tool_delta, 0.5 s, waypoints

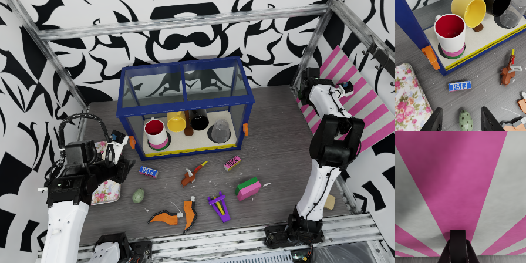R 535 709 579, 81 58 9, 11 0 -99, 14. L -254 651 323, 28 71 65, 92 0 -40, 40. Camera 889, -2 83 56, 100 3 0

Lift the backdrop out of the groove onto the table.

R494501503500500501486 L500500500500500500500
